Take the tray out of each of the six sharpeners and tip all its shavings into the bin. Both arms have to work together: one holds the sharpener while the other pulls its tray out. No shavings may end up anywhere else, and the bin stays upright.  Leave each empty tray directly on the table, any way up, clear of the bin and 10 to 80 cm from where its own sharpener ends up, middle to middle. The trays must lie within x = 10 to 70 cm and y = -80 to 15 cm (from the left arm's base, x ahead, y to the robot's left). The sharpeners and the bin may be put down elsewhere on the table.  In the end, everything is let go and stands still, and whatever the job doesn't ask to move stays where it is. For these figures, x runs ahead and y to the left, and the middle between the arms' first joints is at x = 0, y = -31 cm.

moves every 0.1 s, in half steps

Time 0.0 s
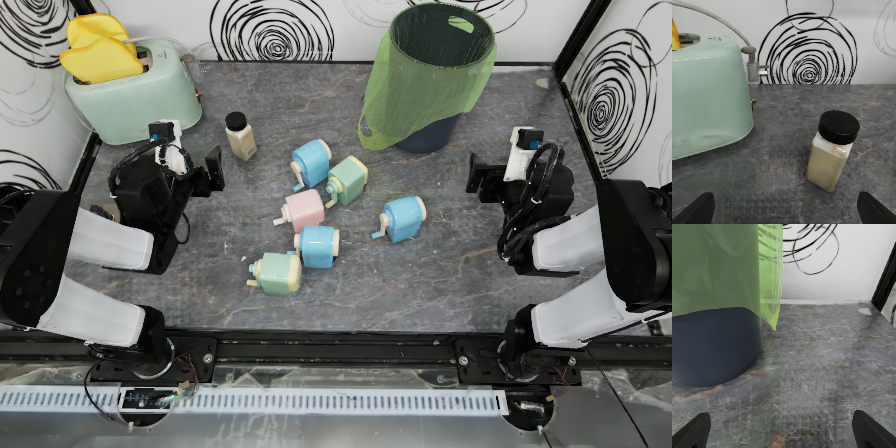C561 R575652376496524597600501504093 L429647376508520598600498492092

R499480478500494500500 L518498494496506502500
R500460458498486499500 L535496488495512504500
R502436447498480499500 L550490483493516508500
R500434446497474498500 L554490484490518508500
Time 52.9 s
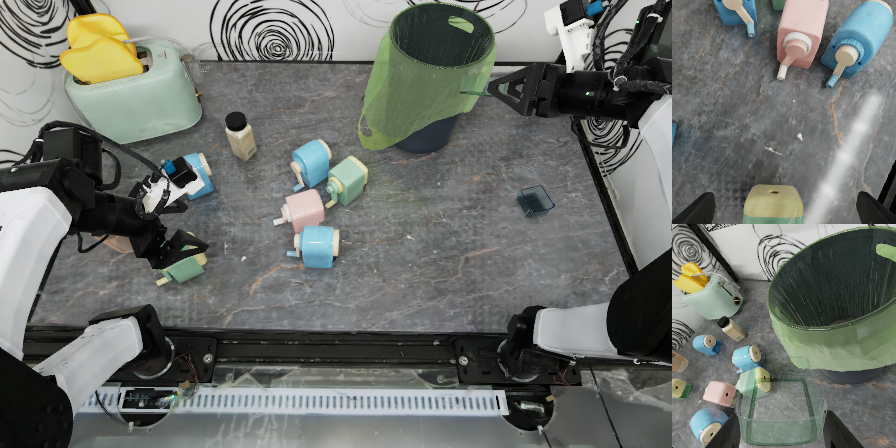C561 R558607371431543558572545552054 L438644331555579528552493415092

R506560448529486475500 L542462600511480505500
R504564458531484476500 L544460601512480503500
R503572469531486476500 L544458604512480503500
R500572477531486476500 L549456604515482502500
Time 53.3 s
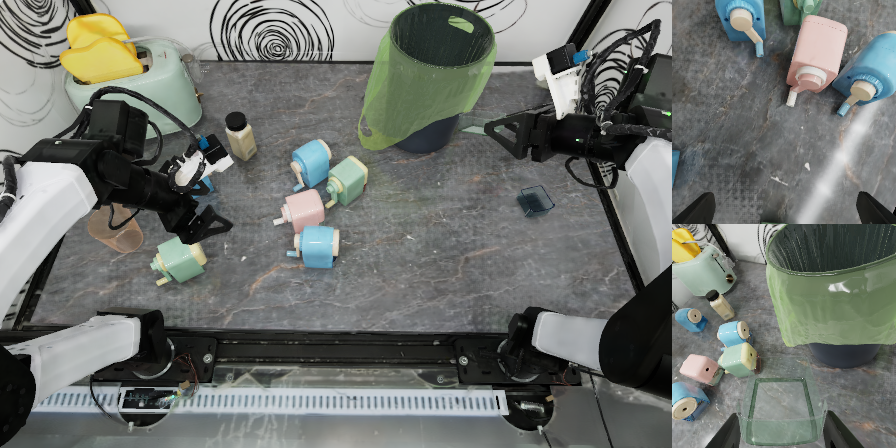C561 R560621363432545558573532560054 L447644341551582526556491417092

R500572484532486478500 L552452604518484501500
R501570491532488478500 L553452605519484500500
R502572492532488478500 L555454601517486499500
R501570494533488476500 L558452601517486499500
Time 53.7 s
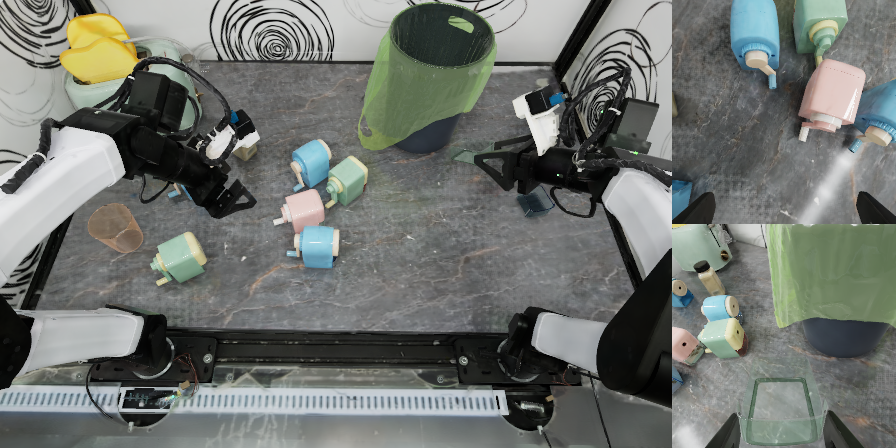C561 R560635361433546559572520566054 L456642351548584527559492419092

R502570497533490476500 L561452600517488499500
R504572498533490476500 L562452598517488499500
R504576500526492481500 L562454598515488498500
R505580503521496485500 L563454597515490498500
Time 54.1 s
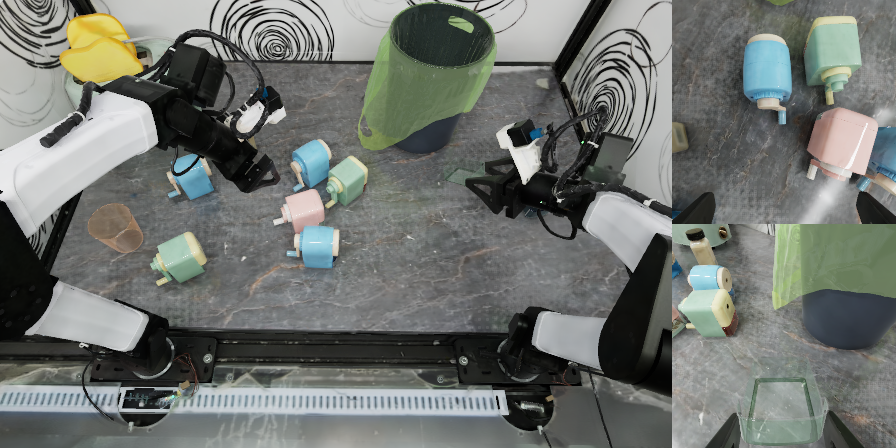C561 R560648359434545560570509571054 L465640362544585528561494421092

R504568505516498489500 L564460595515490498500
R504552505515500490500 L563466589514490497500
R505528508514500492500 L546470570514492497500
R506512506514500492500 L540480562514492497500
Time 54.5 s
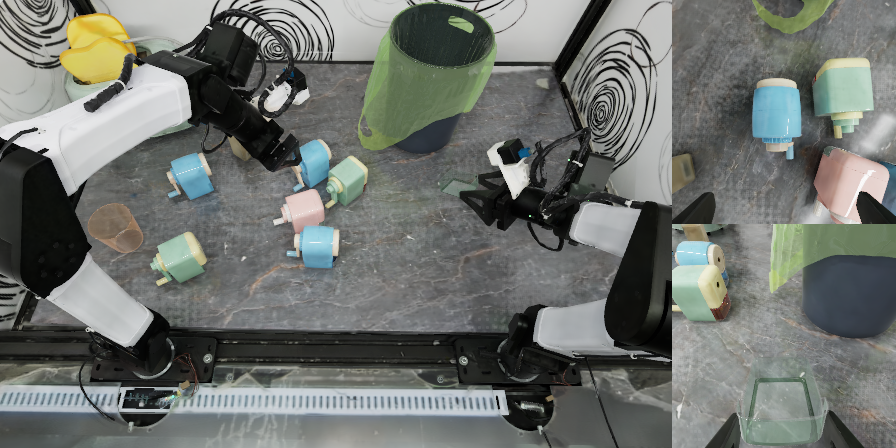C561 R560656360434545561570505572054 L473639370542586528563495422092

R503504502509500494500 L534486556515494495500
R502504497506500494500 L537490555515496495500
R500508493 L537488555516496493500
R500508493 L532480552517496492500
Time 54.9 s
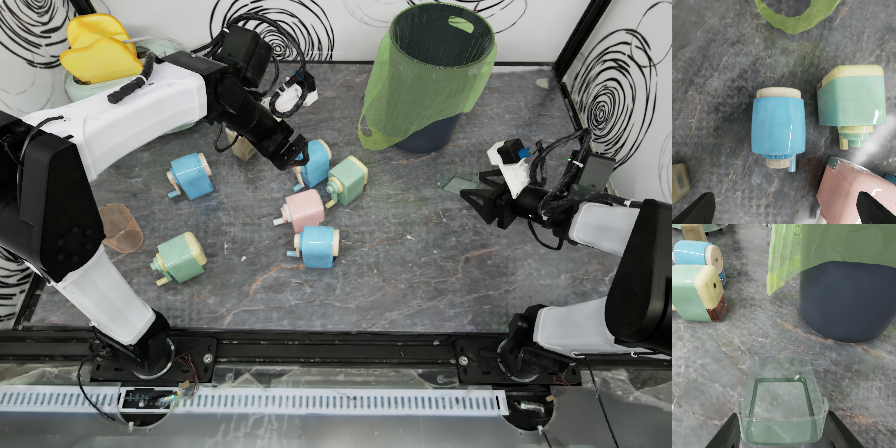C561 R560656361435544562569502572054 L476643373540588527564495423092

R500506493 L528476547518496490500
R500504496 L524476545518498490500
L523482542517498492500
L523488540516498493500
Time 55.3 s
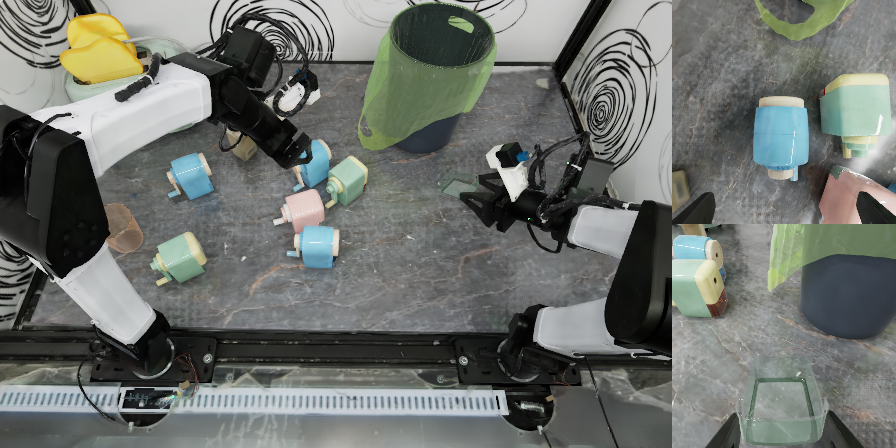C561 R560657360435544562569501572054 L477644375541587528564495424092

L522492537516498493500
L520490536516498493500
L518488532514498492500
L516490528513498494500
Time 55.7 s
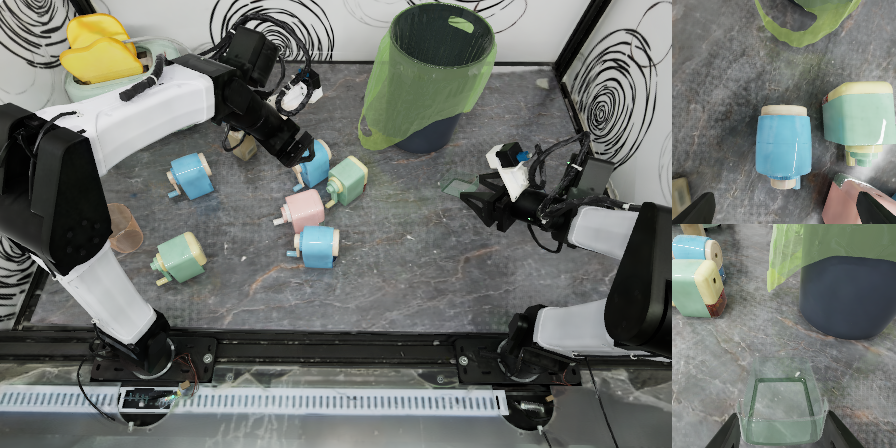C561 R560657360436544562570500572054 L478644376541586530564496424092

L515492525510500495500
L513492524510500495500
L513492524510500495500
L513490522510500495500
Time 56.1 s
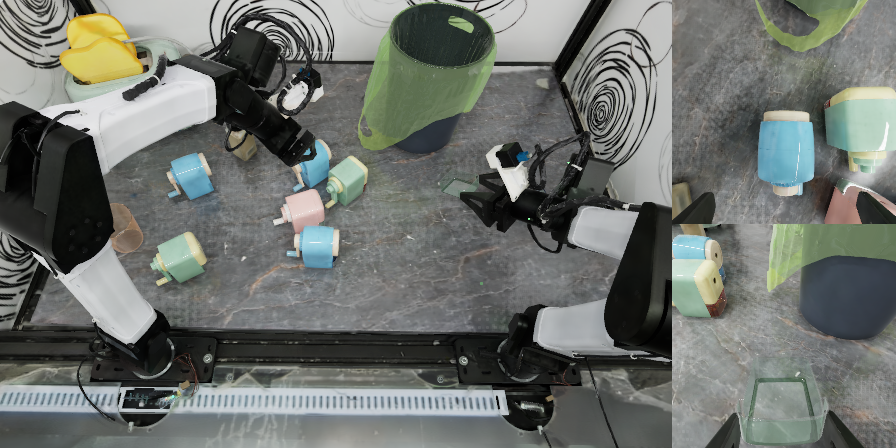C561 R560657360436544562570500572054 L479644378542585531564497424092

L508488517509500496500
L505492510507500497500
L504496505
hold
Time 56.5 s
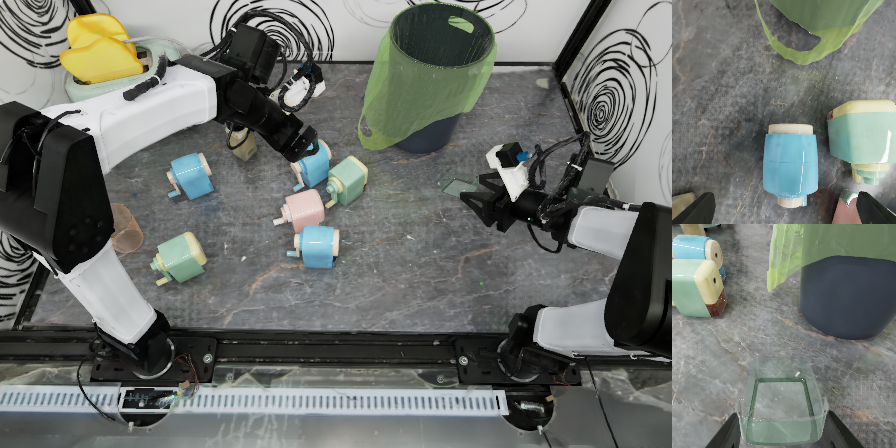C561 R560657360436544562570500572054 L480643380543583535564499423092

hold
hold
hold
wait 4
R500514500 L500520500497500501486
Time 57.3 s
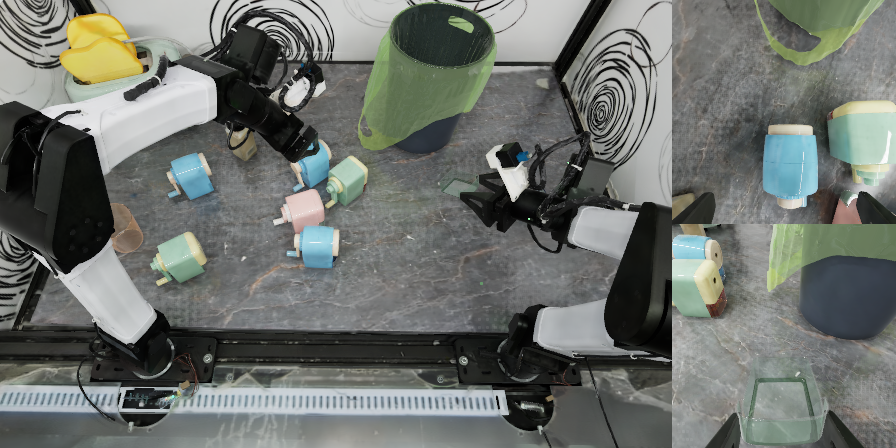C561 R560657360436544562570500572054 L480643380543583535564499423092

R499528502 L503538502497500501486
R499542502 L508558507499502502492
R501548503 L512568512
R501530505 L511544513
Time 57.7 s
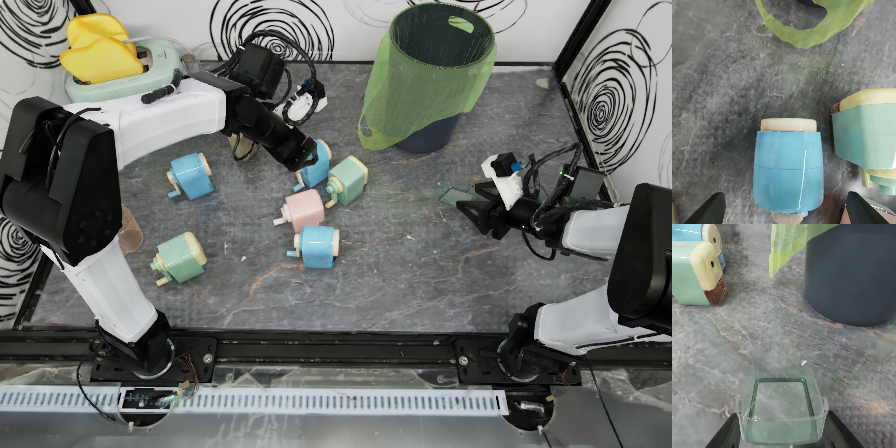C561 R560664359435545561570503572054 L480653379542585532564497423079

R501522510 L511534516505502496500
R503520511505500499500 L512526519508502495500
R502526508 L512532519507504497500
R501520505 L509528512
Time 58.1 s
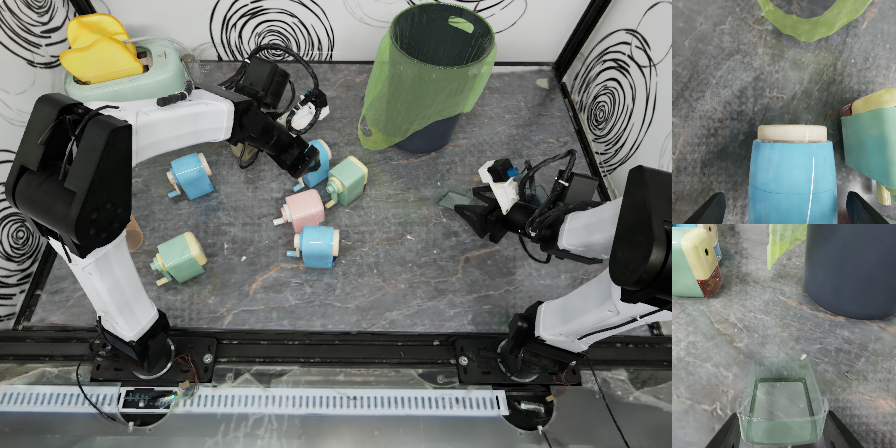C561 R560667359435545562569501572054 L481658380542585533564498423079

R501514505 L510522511
R500516504 L508516510
R499520502 L508516510
R500522500 L508520507
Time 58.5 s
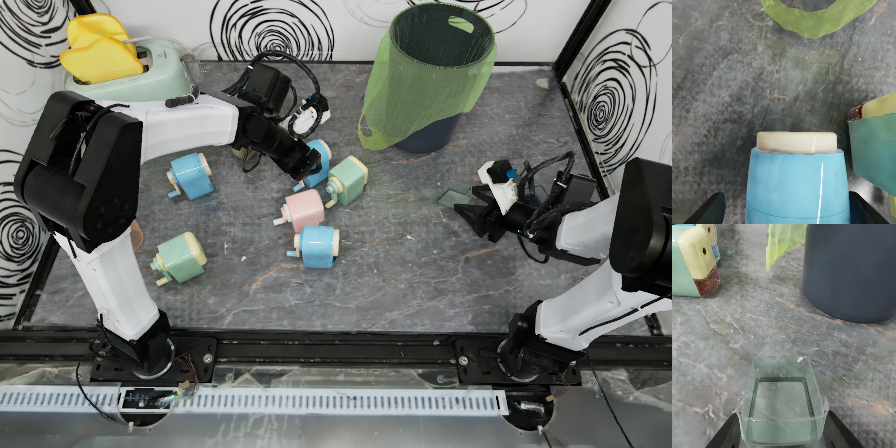C561 R560667360435543563569498572054 L481661381543584533564498423079

R499524497 L508520507
R500528496493502500500 L509518505
R501530494492504502500 L509518505
R501530494490504501500 L507512504
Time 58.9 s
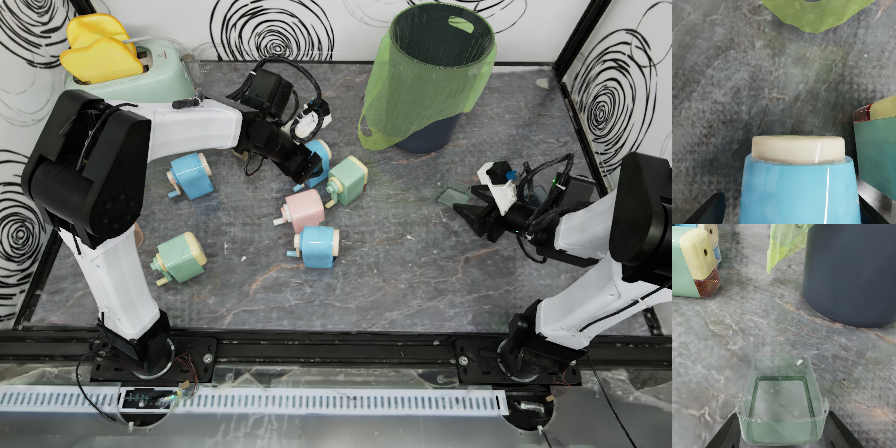C561 R560668361434541563568497573054 L482664382543584533564498423079

R502528492488504500500 L506508506
R502526492488504500500 L504502505
R502526492488504500500 L505502503
R502526492488504500518 L505502503501502498462
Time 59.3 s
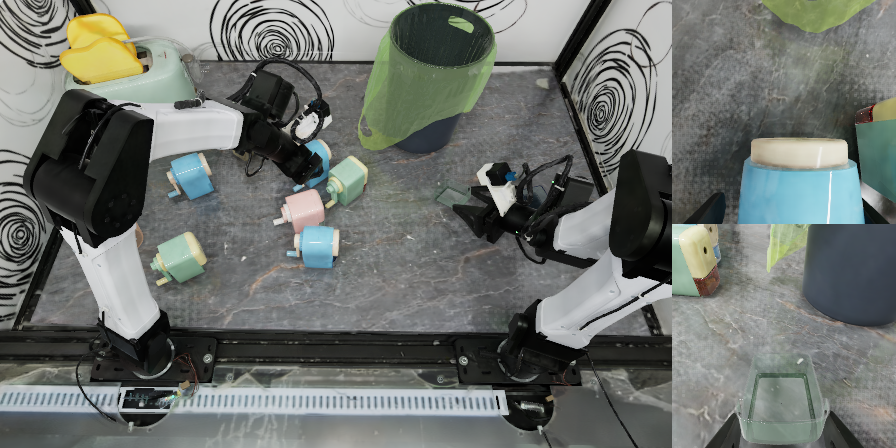C561 R560669361435541563569497573057 L482665382543584533564498423070

R502524492488504500518 L503502502501502498462
R500512496493502500511 L503502502501502498480
L502502501500502500485
R498492503 L502502501500502500485
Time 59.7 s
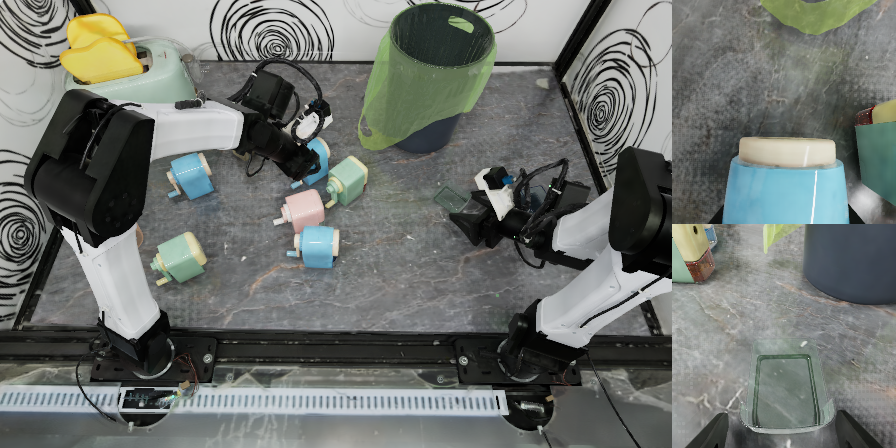C561 R560673359436545562570501571071 L483665382543584534564498423057

R498492503 L502502501500502500485
R498492503
R498492503
R498492503
R498492503
R500492504
R500492504
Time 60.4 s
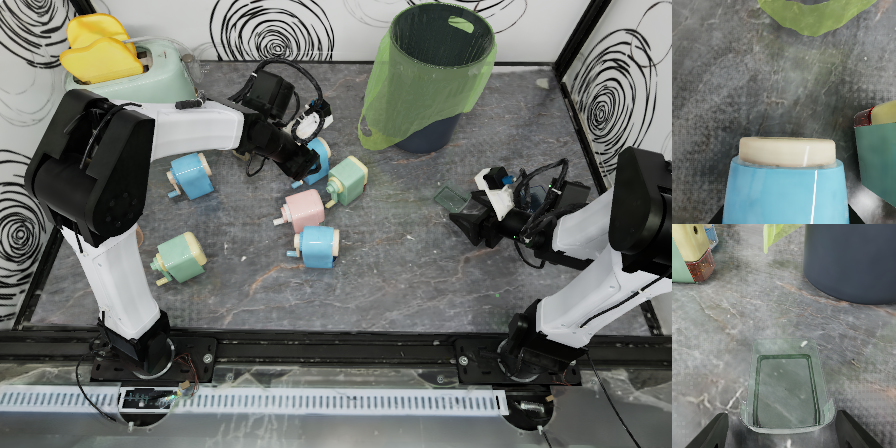C561 R560673359436545562570501571071 L483665382544583534563498422057

R500492504
R500492504
R500494504
R501494505
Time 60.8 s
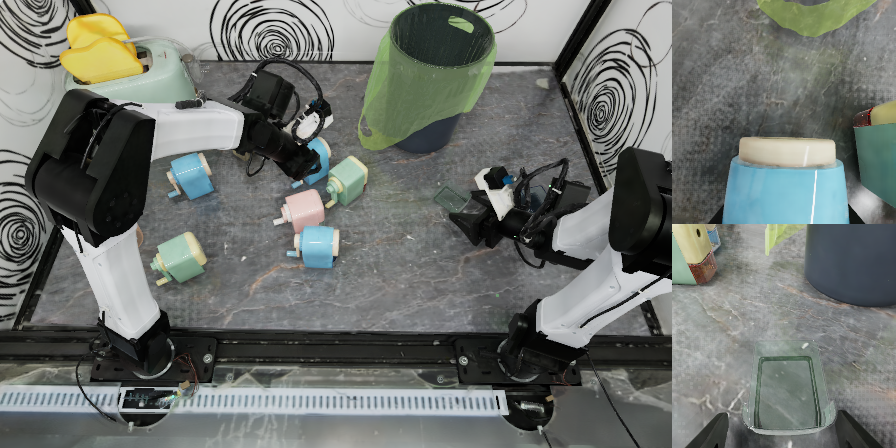C561 R560672359436545562570501572071 L483665382544583534563498422057

R502496504
R501496503
hold
hold
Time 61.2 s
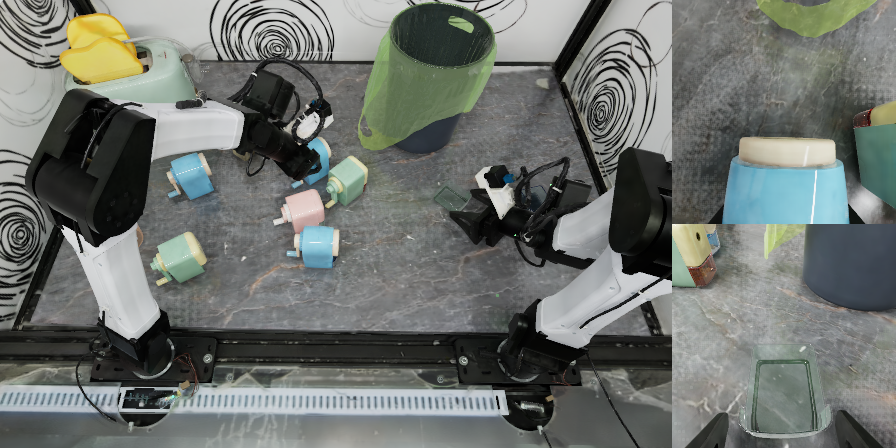C561 R560671360436544562570500572071 L483665382544583534563498422057

hold
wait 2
R502478497 L498474499504498493490
R503452495 L498446499510498487490
R486418489501494503521 L503404495519500476490
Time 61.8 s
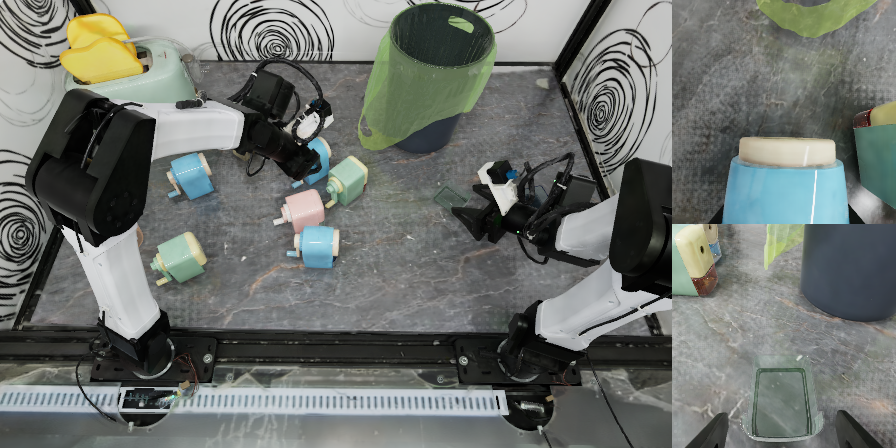C561 R560668360436543563570498572071 L483665382544583534563498422057

R466406482497486505521 L509362489528500465490
R444426473489478510512 L513352489528510465490
R426452467485472514500 L520356498526518469490
R426476467482472515500 L520386498520522475490
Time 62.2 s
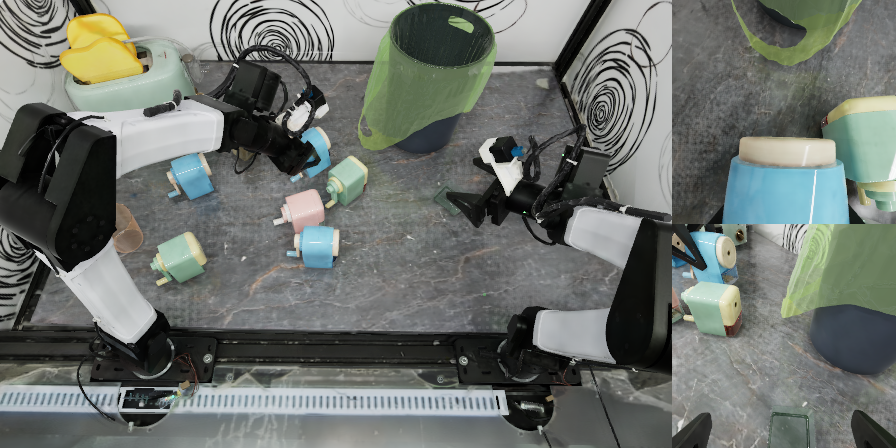C561 R553650360428538559561494579092 L484653379554577535559496419057

R428476473483474513500 L521406489516530482490
R428462480491474511500 L520404482514536485490
R434454486495476509500 L522400483514538485490
R433452487497476510500 L521394480517540484490
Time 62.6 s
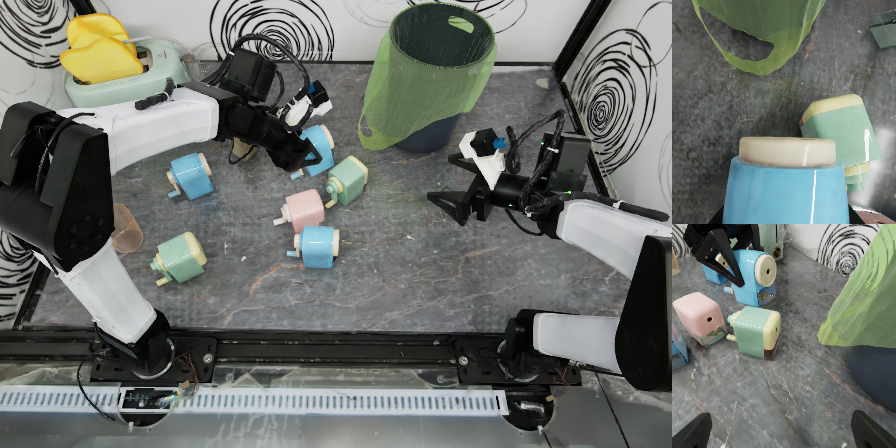C561 R541644357419535547549498587092 L486648376560575526546494411057

R433452487497476510500 L521398473514542485490
R436456487497476510500 L517408468511540486490
R435452488497476510500 L519408465510540487490
R434450490498474508500 L517412464510540487490
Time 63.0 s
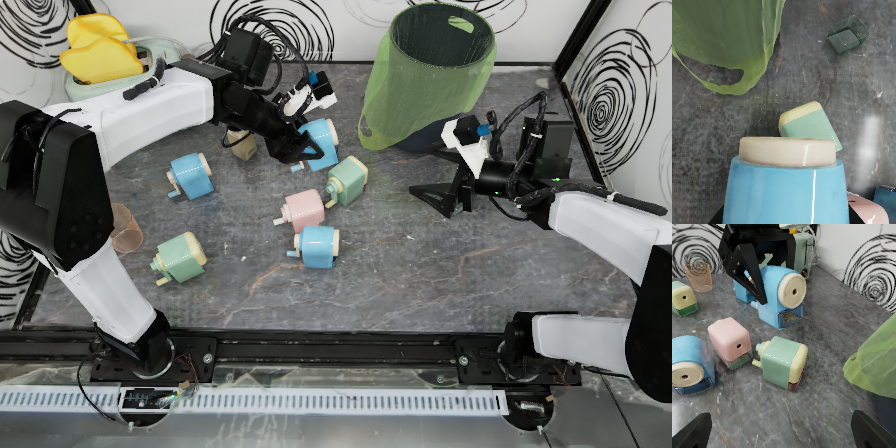C561 R530636355412531535536498593092 L488640372566573516529495405057

R434450493498474508500 L518418462507540488490
R435450496496480507500 L518424459506540487490
R439458500492486505500 L516430458503540488490
R443462501492490502500 L514434457502538489490
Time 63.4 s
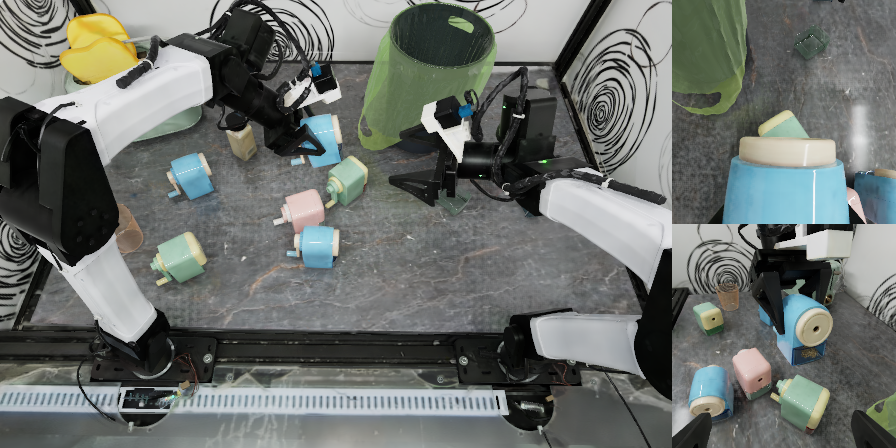C561 R519626353406526523524497597092 L490633369569573505512495401057

R462474509493496500500 L513440463503530488490
R465476516492502498500 L515434455503536488490
R461472518490506497500 L519424446503544488490
R468482518491506495500 L519426453503542488490
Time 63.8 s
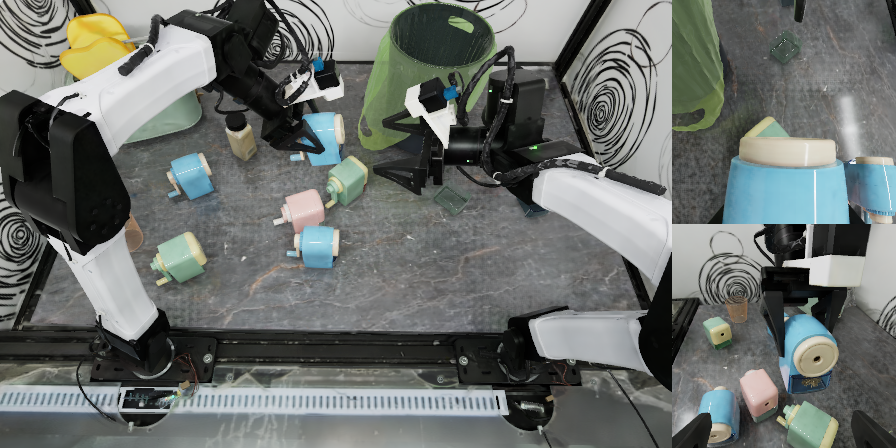C561 R513620353405525520520498598092 L491629366569573496499495400057

R485494517493508496500 L514434454501534487490
R500514516491510495500 L510448452497528489490
R502520515491508495500 L511454455497524489490
R503520514491508495500 L513454463498520487490
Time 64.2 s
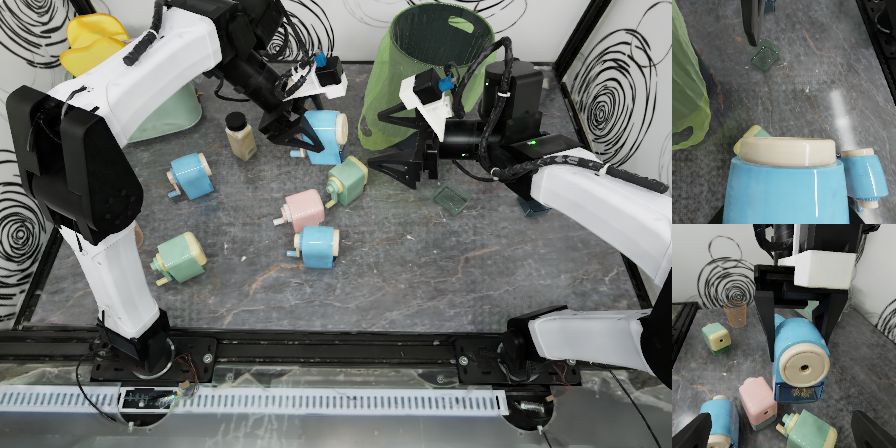C561 R511617354405525521521498598092 L492625363568572486485495401057

R502518513493506496500 L510456468498514487490
R501514510495506497500 L508458475498508487490
R501508505 L508460479500506488490
R501502503 L510460483501504487490
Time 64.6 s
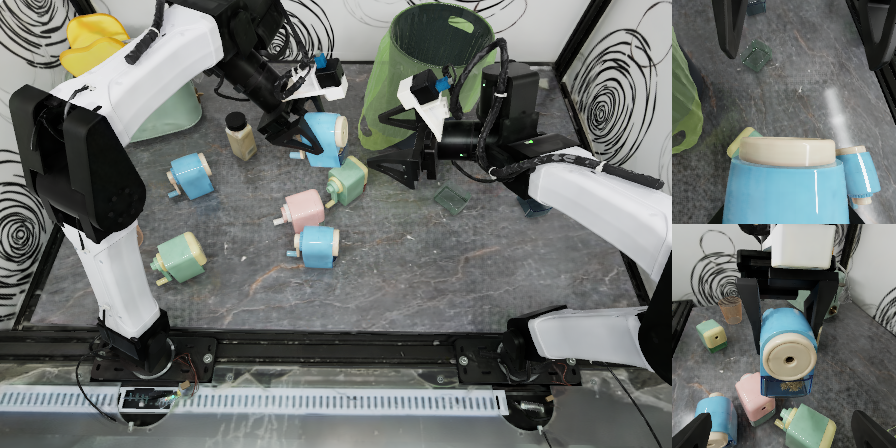C561 R511619355406527523524501597092 L492624361567572483481494402057

L510460483501504487490
L511462486503504488490
L507466488503502490490
L502472492504502493490
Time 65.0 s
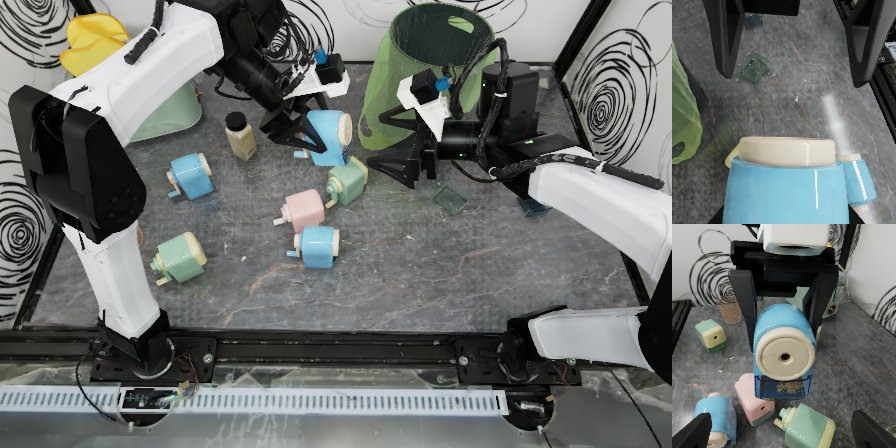C561 R511619356407527523524501597092 L493621360570569481479494402057

L499478495
L498484496
L498494499
hold
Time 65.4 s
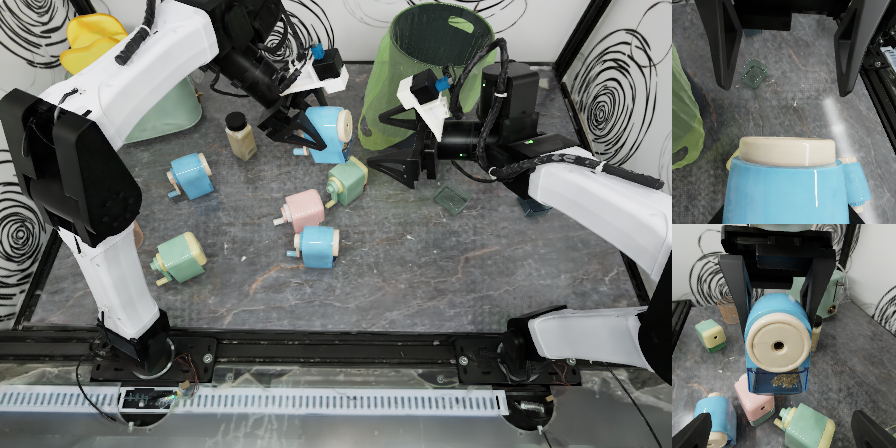C561 R511619356407527523524501597092 L493619359571568482479496402057

L498504503
L498506503
L498506503
L499506502
L499506502
L499506502
L499506502
L499504502
L499506502
L499504502
L499504502
L499504502
L500504500
R485510502499496502495 L500504500
R472516504499496502495 L500504500
R466522505498496503494 L499504502
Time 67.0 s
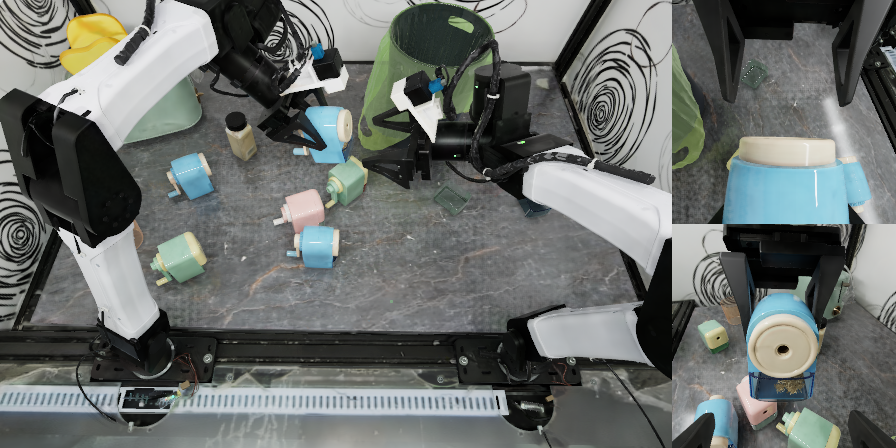C561 R508620355406527520521501598087 L493618359571568482478496402057

R477516507498498503494 L499504502
R484510511501502503494 L499504502
R485506514502504501494 L500504500
R484506511503504499494 L500504500
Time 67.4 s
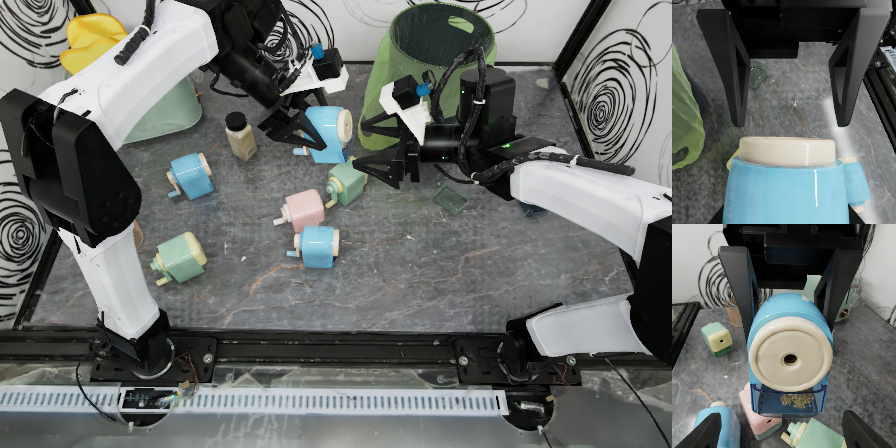C561 R504622355405526518519502598079 L493618359571568482478496402057

R484508511501504498494 L500504500
R486508512501506498494 L499504502
R486508515500506500494 L499504502
R486506515502506501495
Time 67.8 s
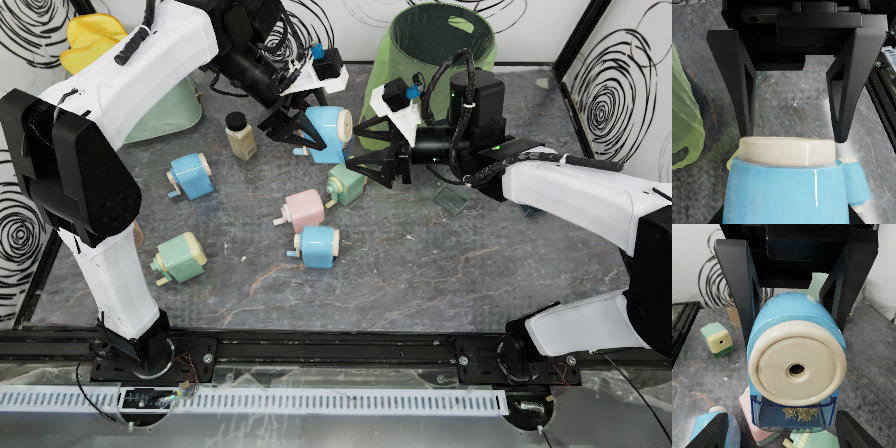C561 R502623355405526517519503598071 L493618359571568482478496402057

R493504515
R497502512
R501500510
R501502510
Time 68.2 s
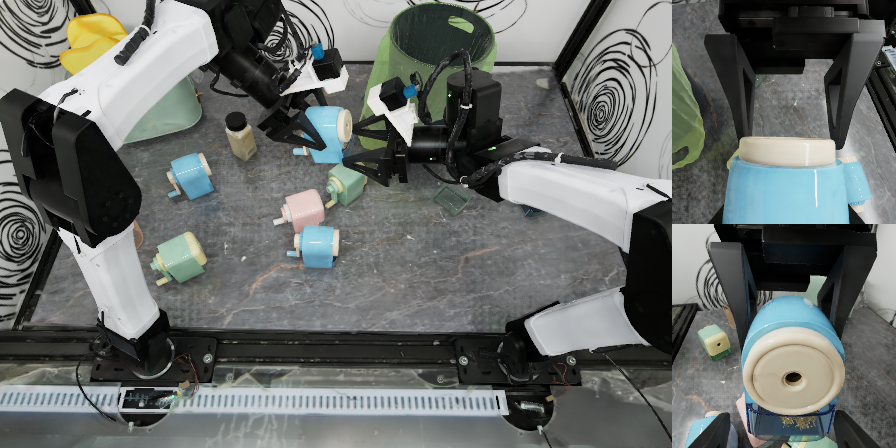C561 R501623356405525518519502598069 L493619359571568482479496402057

R502504508
R502504508
R500504507
R501504505
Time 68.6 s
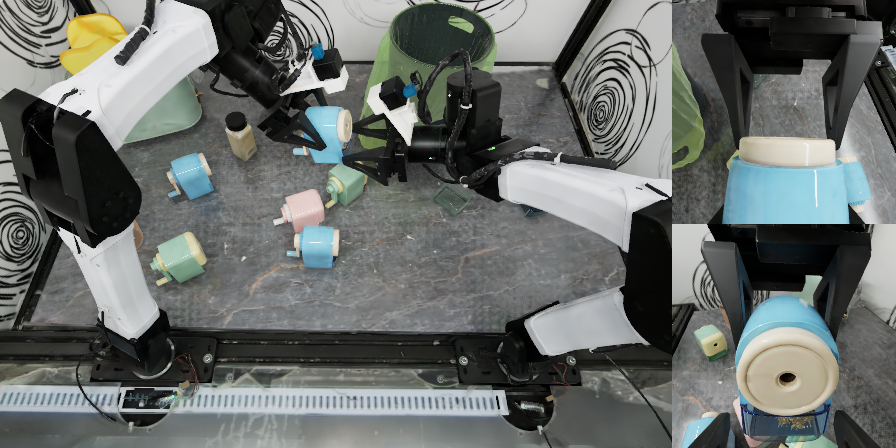C561 R501623357405525520521502598069 L493619359571568482479496402057

R501502503
hold
hold
hold
R501500498500500500495
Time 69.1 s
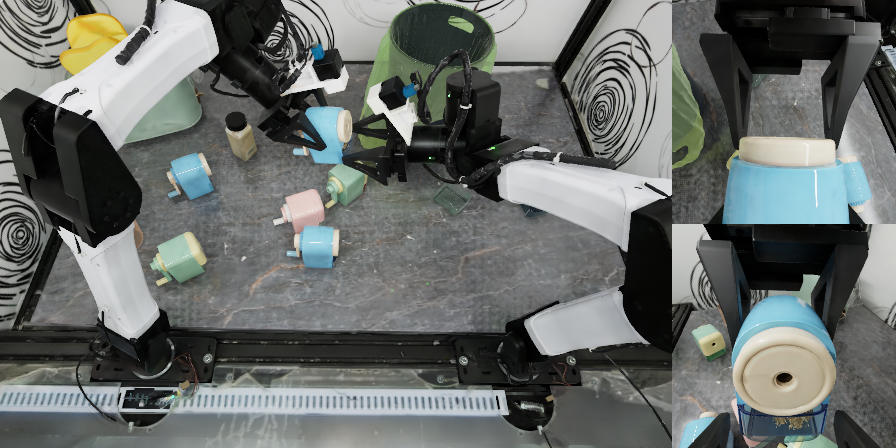C561 R501624357405526520521502598068 L493619359571568482479496402057

R500500500500500500495
R501500498500500500494
R500500500500500500494
R500500500500500500494
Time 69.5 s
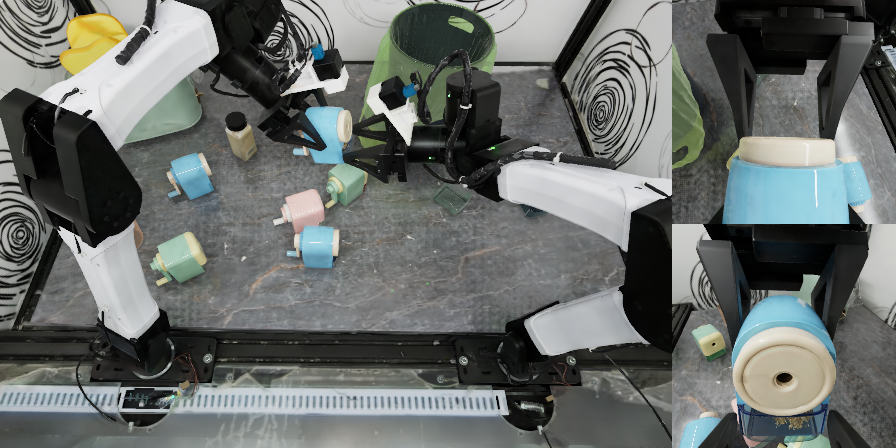C561 R501624357405526520521502598059 L493619359571568482479496402057

R500500500500500500494
R501500498500500500494
R500500500500500500494
R500500500500500500494
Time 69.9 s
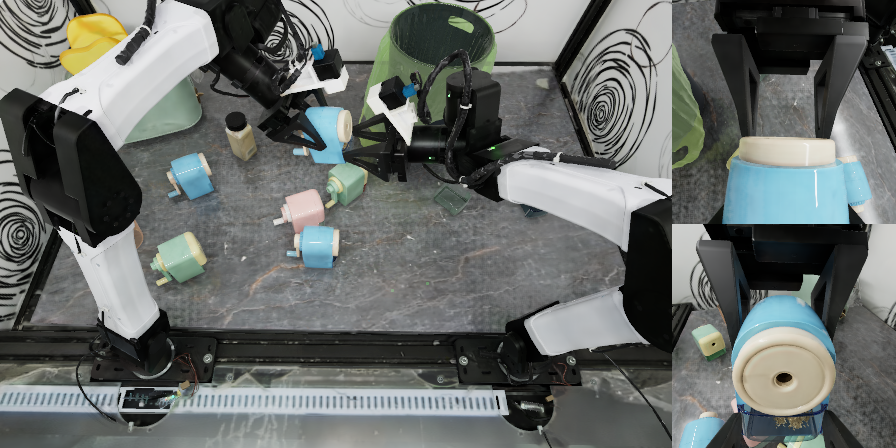C561 R501624357405526520521502598054 L493619359571568482479496402057

R501500498500500500495
R501500498500500500495
R501500498500500500507
hold
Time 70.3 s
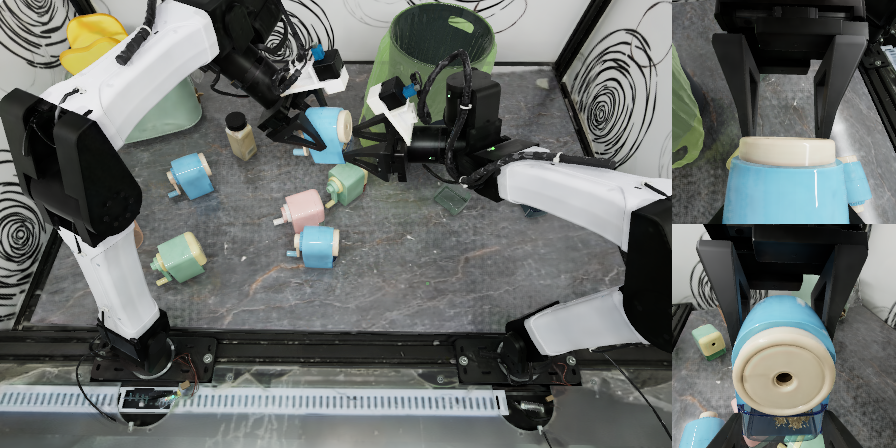C561 R501624357405526520522502598053 L493619359571568482479496402057

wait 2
R508494495501500498500
R515488490499502497500
R527482486500504496500
R536478480500504496500
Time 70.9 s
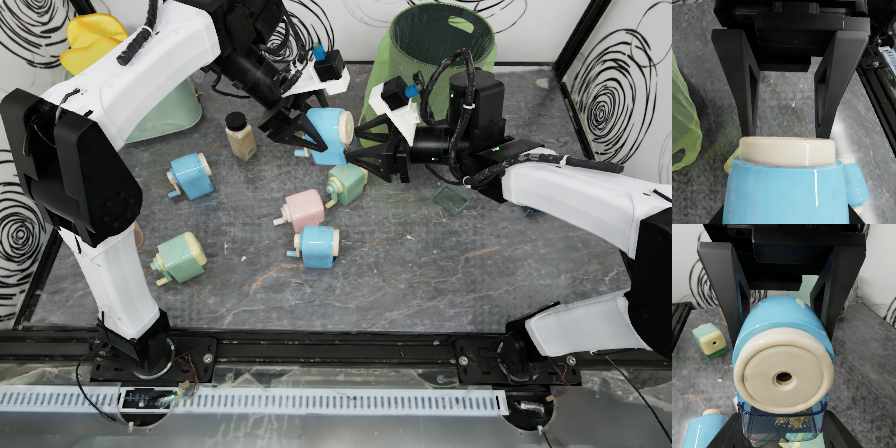C561 R502623356406527522523502597053 L494619358571568480477496403057

R544478482
R549480485 L494502506
R550482486 L491504506501496505490
R552482487 L491506506500496504490
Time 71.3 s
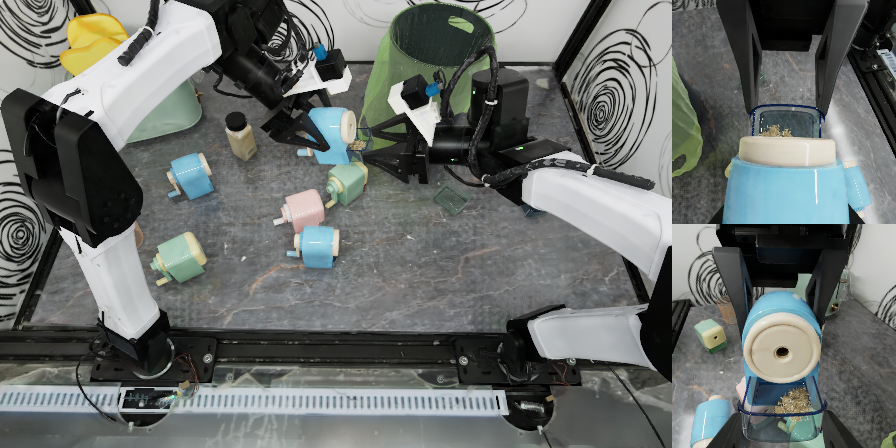C561 R508621355407528523525502597053 L495618358572567480477497403057

R556482485 L491504504500496504490
R560482482 L492504502
R568472488 L493502500
R572464490497498501500 L498500496
